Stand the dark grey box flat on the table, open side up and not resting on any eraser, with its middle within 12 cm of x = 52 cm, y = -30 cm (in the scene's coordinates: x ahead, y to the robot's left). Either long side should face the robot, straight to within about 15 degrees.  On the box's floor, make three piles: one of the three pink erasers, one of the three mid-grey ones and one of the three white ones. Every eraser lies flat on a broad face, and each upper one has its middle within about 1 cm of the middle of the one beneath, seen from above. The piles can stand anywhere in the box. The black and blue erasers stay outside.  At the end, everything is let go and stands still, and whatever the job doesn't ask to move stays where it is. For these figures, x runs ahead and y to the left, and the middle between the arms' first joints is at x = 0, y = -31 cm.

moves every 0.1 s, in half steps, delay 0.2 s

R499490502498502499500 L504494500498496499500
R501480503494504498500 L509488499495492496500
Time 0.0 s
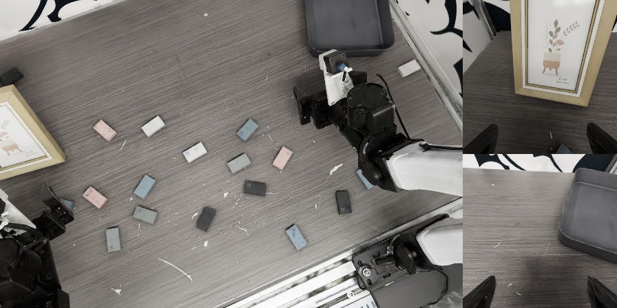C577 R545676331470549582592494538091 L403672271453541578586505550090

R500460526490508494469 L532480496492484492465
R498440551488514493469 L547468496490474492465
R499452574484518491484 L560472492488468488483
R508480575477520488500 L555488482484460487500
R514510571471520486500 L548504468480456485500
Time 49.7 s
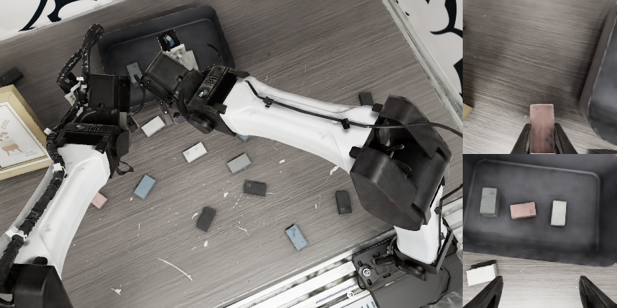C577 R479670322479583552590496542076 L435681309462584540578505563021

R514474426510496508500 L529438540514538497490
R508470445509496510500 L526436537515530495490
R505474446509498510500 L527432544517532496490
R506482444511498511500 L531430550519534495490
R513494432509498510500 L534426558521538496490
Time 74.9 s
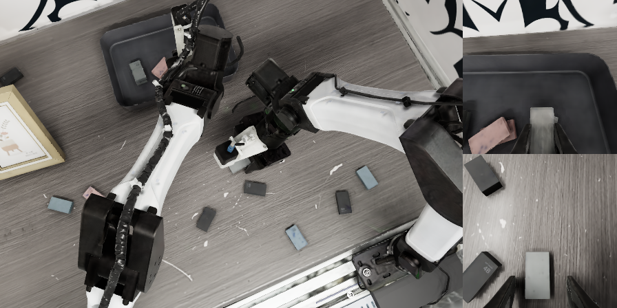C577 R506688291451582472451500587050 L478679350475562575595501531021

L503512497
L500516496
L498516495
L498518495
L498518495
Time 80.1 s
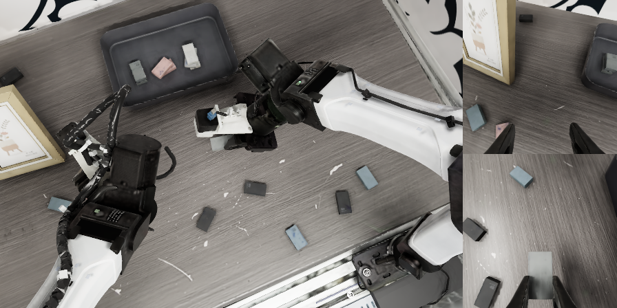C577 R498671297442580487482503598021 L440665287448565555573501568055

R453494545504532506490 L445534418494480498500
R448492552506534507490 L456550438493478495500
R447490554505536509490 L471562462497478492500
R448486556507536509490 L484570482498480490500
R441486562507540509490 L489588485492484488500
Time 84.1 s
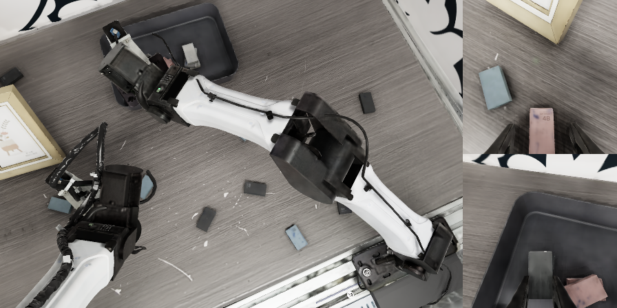C577 R450679339462569561584499554021 L431689272447576537559501581055

hold
R501498498500500500520 L500500500500500500460
R501498498500500500520 L500502500500500500460
R501488498500500500514 L500500500500500500478
R501478498 L500498500500500500493
R501450498 L500488500500500500493
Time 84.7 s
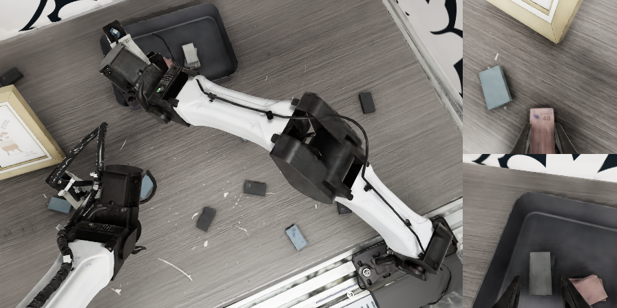C577 R450679339462569561584499554039 L431689272447576537559501581021

R501422498498500499500 L500480500500500500493
R519386497494500498500 L501456503500506500490
R536358496494500500500 L500432504500512500490
R569382490491500496500 L507412520503524499490
R588396487490498498500 L515402537505534498490
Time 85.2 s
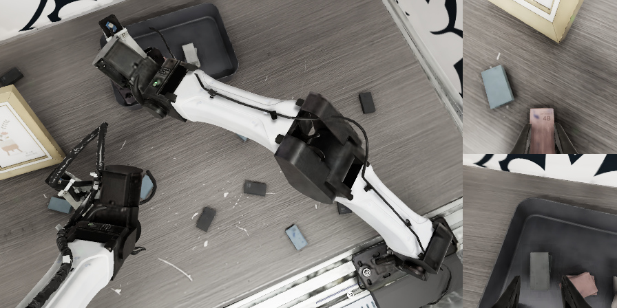C577 R451674339464571560584498554040 L431688271447577536559503580021

R594422494490500498500 L519412543503538497490
R597450497490498498500 L526434552501540498490
R594466494490498498500 L532450563499542497490
R587472489490496498500 L534458569502542496490
R581460493492496503500 L538472579502544496490
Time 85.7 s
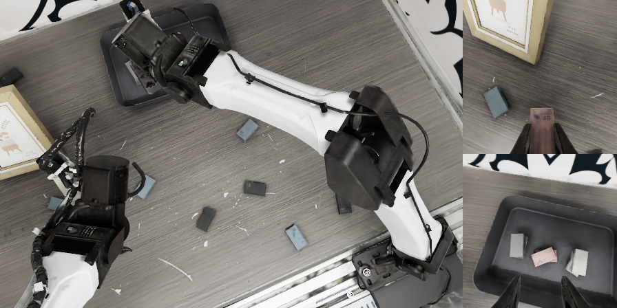C577 R467663336468577556585497553040 L433675278454576546573502569021

R578452494496494505500 L541486584499546497490
R571452495496494505500 L539490582501544498490
R562456498498496506500 L543484588504546495490
R554462496496496505500 L546478593509548495490
R544470493496494505500 L541478589509542495490
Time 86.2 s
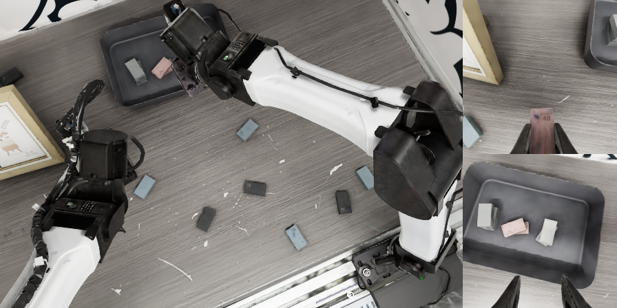C577 R484664334472582550585497553040 L439673290467578553587504549021

R535474495498494506500 L542478591509544495490
R526478496498496506500 L546478593508546497490
R516476498500496506500 L541478584509542495490
R509470499501496507500 L543478588509546495490
R506464502503496508500 L545478588509548495490
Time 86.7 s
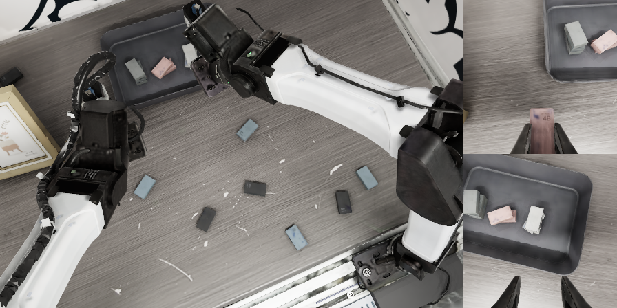C577 R492665333473584547585497553040 L446673305481579559596503527021

R506462502503498508500 L541478582508544497490
R503460503503498508500 L545480580506546496490
R505462504503498508500 L547484578503548497490
R506468502502498505500 L541484574504544495490
R504482502 L543486572504546495490
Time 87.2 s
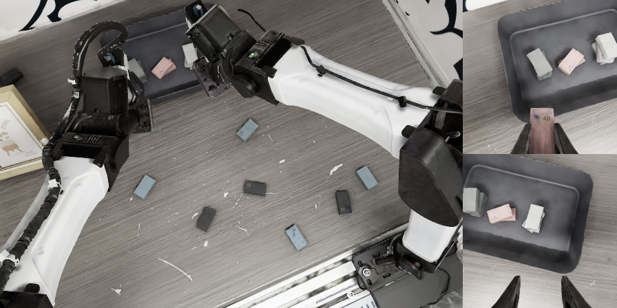C577 R492664333472584547584498554040 L452673320496578563600502504021

R501498498 L546488571502548496490
R500506496 L543488568503544497490
R502506496 L543494564502546496490
R501504498 L539502551500544496490
R500504500 L536502550500542494490
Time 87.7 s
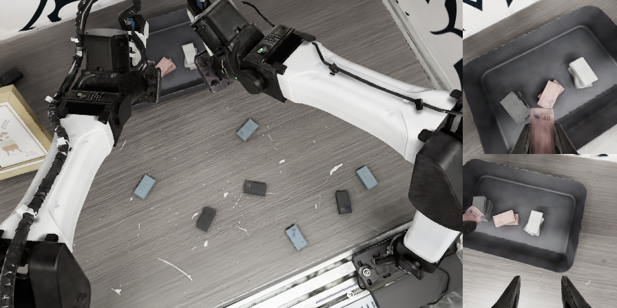C577 R493660334469582548584500555040 L459672335511577562598501481021

L526502531500534494490
L521508513500528494490
L516512503502524494490
L514512504504522495490
L510510506504520495490
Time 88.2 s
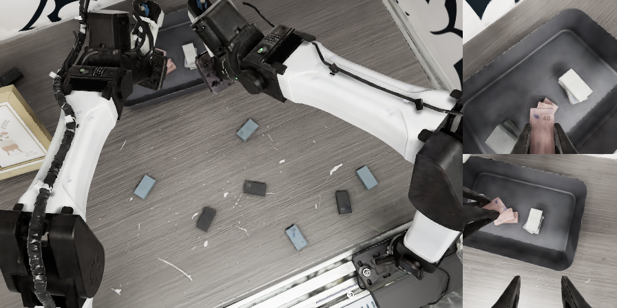C577 R493661333470583547584499555040 L463676342522578558593500464021

L510512508505518493490
L510506508505514493490
L509500510508510492490
L508498512508510492490
R498504499 L508502512508508492490
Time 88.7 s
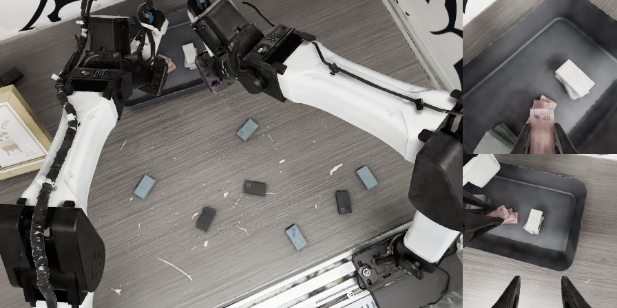C577 R493660334470583548584499555040 L463680341526580555591500458021

R500504500 L509504510507508494490
R500504500 L507502509507508494490
R498504499 L508502508505508493490
L508500508505508493490
L508500508505506493490
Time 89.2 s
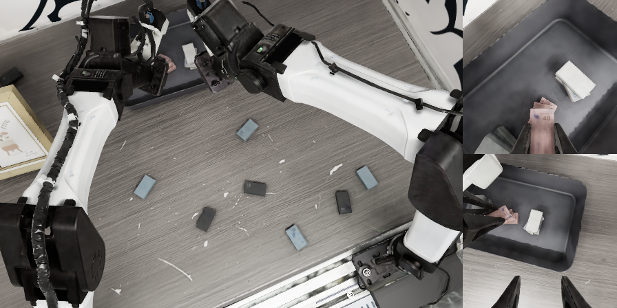C577 R493660334470583548584499555040 L464680342526579556590500457021

L508498508505506493490
L506498507505506493490
L505498504504504495490
hold
hold
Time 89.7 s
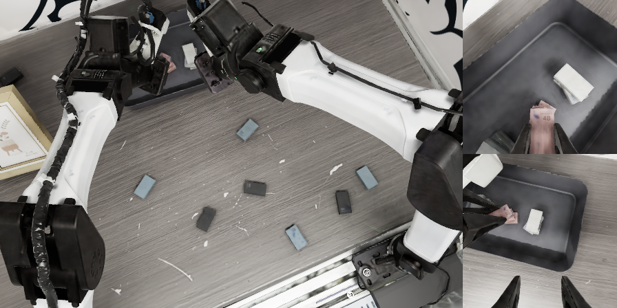C577 R493661334470583547584499555040 L464680343529577556590499455021

hold
hold
hold
hold
L501498498499500502520
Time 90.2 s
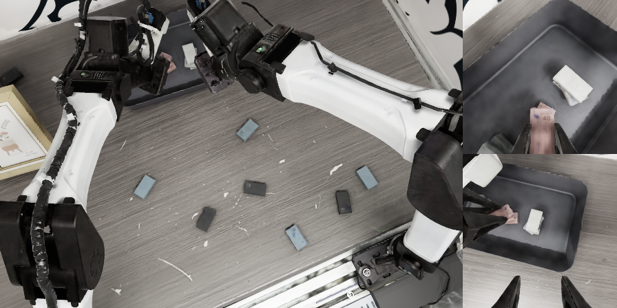C577 R493661334470583547584499555040 L464681343531576557589498455021

L500496500499500502520
L500486500499500502514
L500476500
L500444500499496502500
L499412502499494502500
